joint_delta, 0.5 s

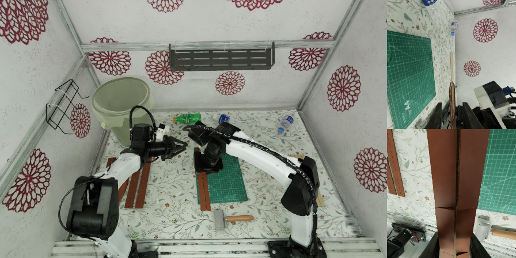R joints 46 114 109 -75 -11 48, 263 22 177, 1 26 -97, 0 -97 -26, 36. L joints -10 97 59 0 59 -49, 374 89 196, 24 -92 -31, -6 -33 94, 25. Camera -104 68 878, 64 -3 -77, -7 -100 -2

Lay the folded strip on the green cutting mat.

R456610548485561444494 L511729858001428826501
